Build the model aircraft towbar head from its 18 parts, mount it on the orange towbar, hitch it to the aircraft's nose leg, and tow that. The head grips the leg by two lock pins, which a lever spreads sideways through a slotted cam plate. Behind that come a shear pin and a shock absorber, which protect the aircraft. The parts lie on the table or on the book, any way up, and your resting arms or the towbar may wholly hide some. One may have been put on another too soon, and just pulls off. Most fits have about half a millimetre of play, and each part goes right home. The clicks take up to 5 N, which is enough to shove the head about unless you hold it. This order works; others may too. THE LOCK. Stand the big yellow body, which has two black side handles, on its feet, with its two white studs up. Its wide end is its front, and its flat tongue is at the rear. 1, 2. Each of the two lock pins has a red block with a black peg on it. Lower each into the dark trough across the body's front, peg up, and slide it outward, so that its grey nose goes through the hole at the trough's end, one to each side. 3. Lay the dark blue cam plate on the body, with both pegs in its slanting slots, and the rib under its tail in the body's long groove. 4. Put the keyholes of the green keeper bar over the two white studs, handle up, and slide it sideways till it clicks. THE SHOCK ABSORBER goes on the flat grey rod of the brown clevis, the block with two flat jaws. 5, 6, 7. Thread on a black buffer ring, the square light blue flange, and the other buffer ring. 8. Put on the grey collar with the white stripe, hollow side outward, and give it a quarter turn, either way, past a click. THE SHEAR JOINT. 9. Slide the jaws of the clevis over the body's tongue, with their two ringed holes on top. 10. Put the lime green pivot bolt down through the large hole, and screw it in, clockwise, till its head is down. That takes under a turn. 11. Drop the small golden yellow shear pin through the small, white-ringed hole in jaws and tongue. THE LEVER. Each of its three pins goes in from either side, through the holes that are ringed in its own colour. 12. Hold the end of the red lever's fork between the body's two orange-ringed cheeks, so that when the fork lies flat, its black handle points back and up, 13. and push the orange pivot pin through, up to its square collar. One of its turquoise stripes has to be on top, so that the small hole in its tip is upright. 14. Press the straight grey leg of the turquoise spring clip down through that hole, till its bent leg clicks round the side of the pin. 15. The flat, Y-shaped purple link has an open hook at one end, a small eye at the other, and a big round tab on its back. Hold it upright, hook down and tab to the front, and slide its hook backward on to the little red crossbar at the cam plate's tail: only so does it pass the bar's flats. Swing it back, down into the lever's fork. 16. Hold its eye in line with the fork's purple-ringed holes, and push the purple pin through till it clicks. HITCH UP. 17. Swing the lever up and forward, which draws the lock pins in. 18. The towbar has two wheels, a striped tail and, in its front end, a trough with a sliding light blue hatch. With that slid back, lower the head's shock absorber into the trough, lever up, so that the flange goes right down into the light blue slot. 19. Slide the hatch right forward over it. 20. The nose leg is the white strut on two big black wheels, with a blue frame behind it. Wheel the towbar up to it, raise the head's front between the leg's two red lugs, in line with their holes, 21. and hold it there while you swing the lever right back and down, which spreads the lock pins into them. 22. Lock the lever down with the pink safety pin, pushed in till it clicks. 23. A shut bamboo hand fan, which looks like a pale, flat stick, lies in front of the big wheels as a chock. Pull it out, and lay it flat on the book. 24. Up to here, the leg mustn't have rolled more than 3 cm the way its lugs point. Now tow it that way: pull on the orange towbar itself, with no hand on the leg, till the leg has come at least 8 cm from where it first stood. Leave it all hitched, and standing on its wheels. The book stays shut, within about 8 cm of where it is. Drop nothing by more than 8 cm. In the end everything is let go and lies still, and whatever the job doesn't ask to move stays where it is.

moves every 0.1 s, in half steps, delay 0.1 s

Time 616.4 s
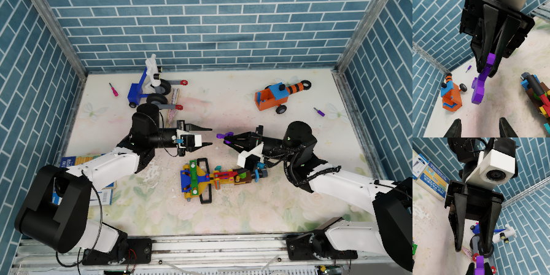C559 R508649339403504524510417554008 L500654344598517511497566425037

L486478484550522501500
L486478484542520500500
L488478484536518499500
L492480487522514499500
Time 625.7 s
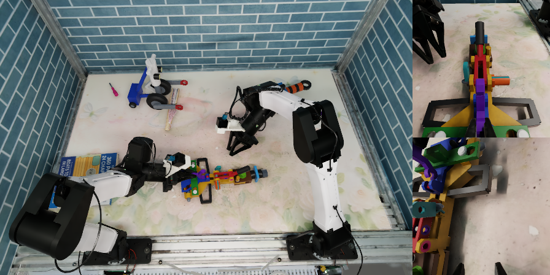C559 R515693352443568453478542588028 L487685327592538509509501400007

R503496476488494496500 L496508497
R503496478490496497500 L496506497
R502498484492496497500 L498504498
R501498490
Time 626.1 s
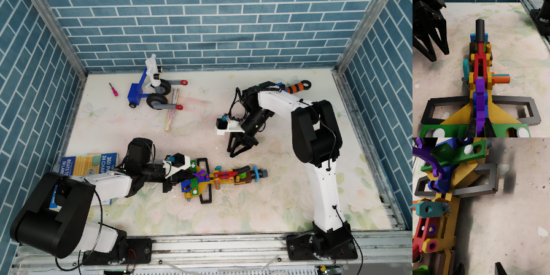C559 R515693350445567450477545586028 L487686327592538510510501401007

R501498494
hold
hold
hold
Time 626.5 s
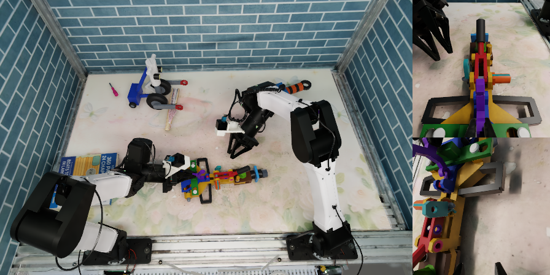C559 R515693349446567449477547585028 L487686327592538510510501401007

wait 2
L502498498
hold
L504498499
L506498499
L508498499
L508498499
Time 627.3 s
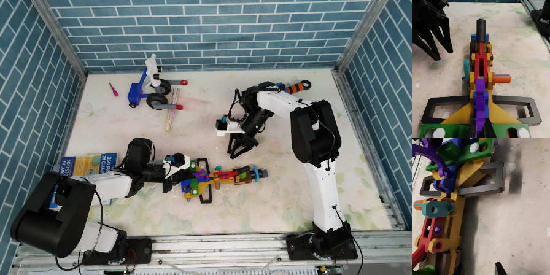C559 R515693349446567449477547585028 L487686327592538510511500401007

L508500501
L510500501
L510502499
L508500501
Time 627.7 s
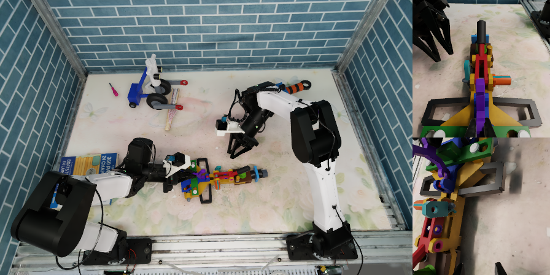C559 R515693349446567449477547585028 L488685327592537510511499401007

L506500501
L506502503
L506502501
L504502501
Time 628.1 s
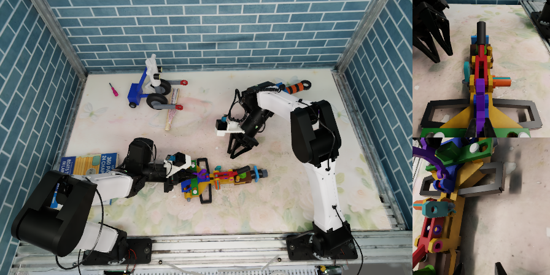C559 R515693349446567449477547585028 L488686327592538510511499401007

hold
hold
hold
hold
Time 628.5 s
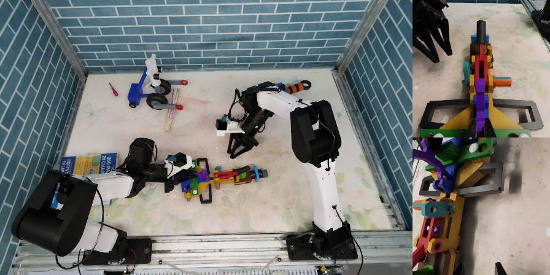C559 R515693349446567449477547585028 L488686327592538510511500401007

L502498500
L504498501
L506498501
L506500503
L506500503
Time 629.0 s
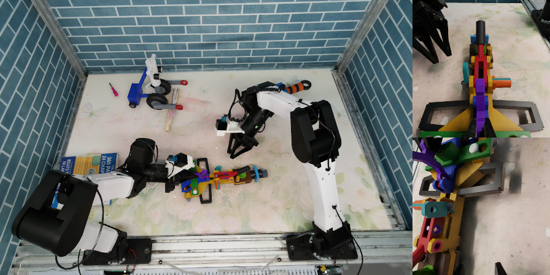C559 R515693349446567449477547585028 L489686327592538510511501401007

L508500503
L508500503
L508500503500500498493
L508500503
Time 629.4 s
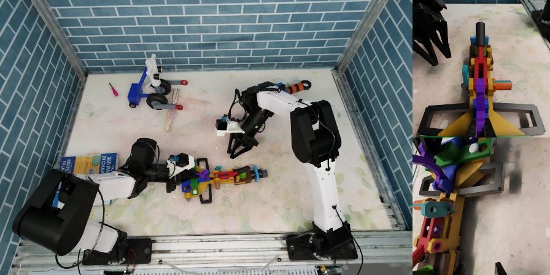C559 R515693349446567449477547585028 L490686327592538510510501401007

L510500503
L510500501
L510500503
L510500503498498498493
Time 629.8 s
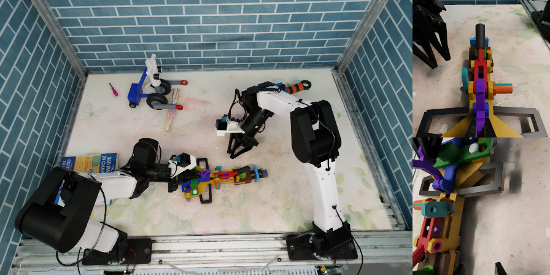C559 R515693349446567449477547585028 L492686327592537510510501401007

L512500504
L512500504
L510500503
L506500503
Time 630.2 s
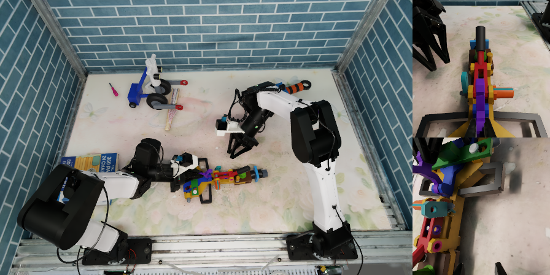C559 R515693349446567449477547585028 L493686328592537510510501401007

L506500503500500498493
L504500503
hold
hold
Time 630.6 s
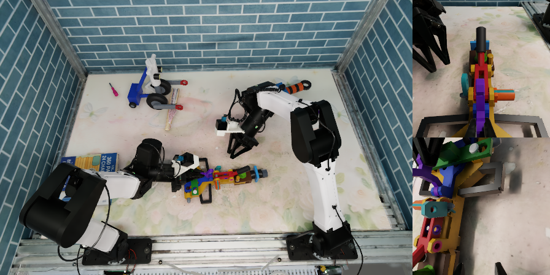C559 R515693349446567449477547585028 L494686328593536510511501401007

hold
R519504521505508497506 L504498501498500514493
R538506544507516493506 L508496501498502530493
R556508560510524489500 L508496501497500538493
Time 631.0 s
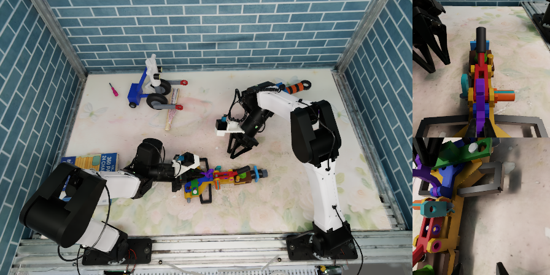C559 R516693350446568450478546586033 L495686328591540509510500401007

R570506575512530488500 L504498501496500540493
R576506579514530486500 L500500498497500538493
R552500558514522490500 L498500498498500528493
R551496556514520490500 L498500498500500528493
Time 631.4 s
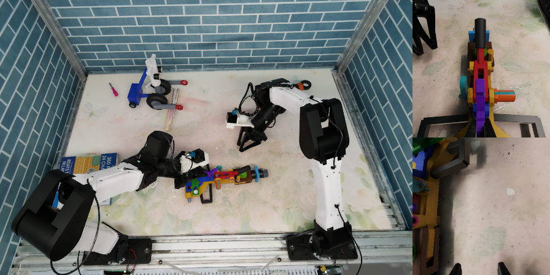C559 R526696360444573460494544590033 L496685328583555508510499400007

R556494560516522490500 L500500498500500530493
R569494568516528488500 L500500498499498534493
R558490561516524490500 L498500498500500528493
R562488561516524490500 L498502498500500528493
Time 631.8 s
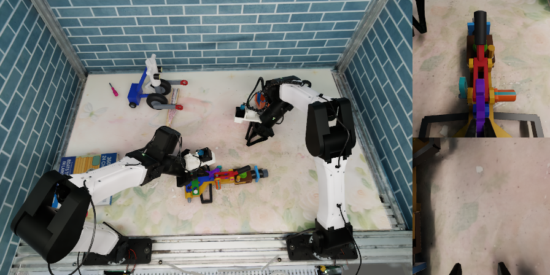C559 R535697367444577469506541591033 L497685328575565508510500401007

R562488559516524488500 L500500498498500530493
R574488565518528486500 L500500500497500534493
R559488553516522490500 L498502500496500526493
R567486556516524490500 L498502498496500526493
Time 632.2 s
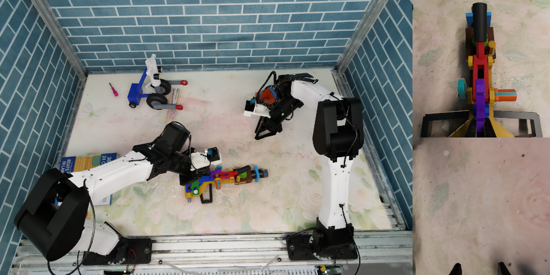C559 R544697373446582479519536591033 L498684328566575507510500401007

R571488554516526488500 L498502498498500528493
R580486560516530486500 L500502498497500534493
R568486550516524490500 L498502498496500528493
R570484550516524490500 L498502500496498528493
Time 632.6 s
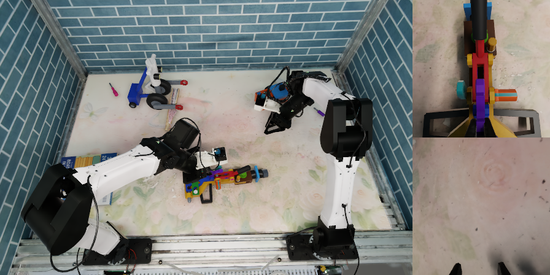C559 R554698379449585489532531589033 L499684328556583506509501400007

R574484551516526488500 L498504498496498530493
R581482554516528486500 L500504500495498534493
R595480556518532484500 L500504498495498538493
R599476556518534484500 L500504498496498540493
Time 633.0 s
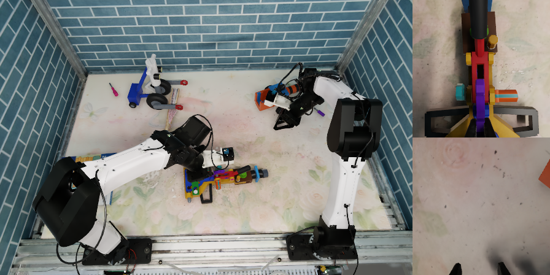C559 R566698385453588499546525585033 L501684328541591505509501400007

R588476549518530486500 L498504498497498536493
R588476547518530486500 L498506498497498536493
R591476545518530486500 L498506498495498538493
R583476540516526486500 L498506498495498536493
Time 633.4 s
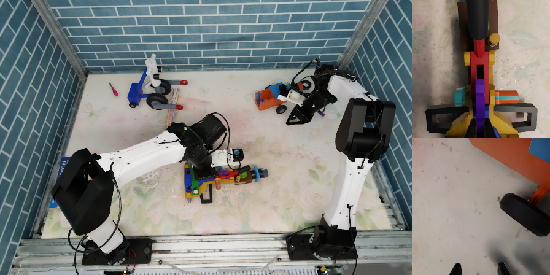C559 R577697388458591507557521579033 L502685328527596504509501400007

R589474539516528486500 L496506497495498536493
R594472537516530484500 L496506497497498534493
R602470539518532484500 L496506497497498536493
R582470534516526486500 L494504497498498526493
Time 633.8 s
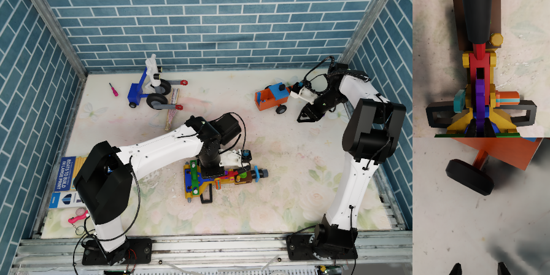C559 R590697391466593515570514570033 L503685329509600502509501400007

R580468531516526486500 L492504497497498518493
R577468529516524488500 L490502499499498510493
R575468527516524488500 L492502499497498506493
R575468527516522488500 L492502499499500506493
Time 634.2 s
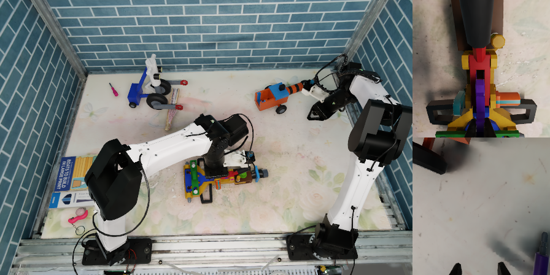C559 R599696393472594520577510562033 L504685329507600502509502400007

R559470524516516490500 L492502499499500506493
R549470525516514490500 L492502499499500506493
R545470523516512490500 L492502499
R543470522516512490500 L492502499
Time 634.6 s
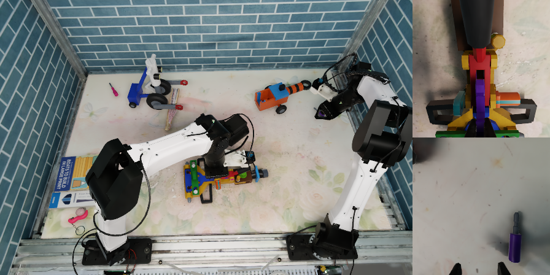C559 R604695393475594523581507558033 L504685329506600502509501400007

R546472521513512492500 L492502499
R544474518513512492500 L494502497
R542476518511512491500 L494502497
R542474518513512492500 L494502499
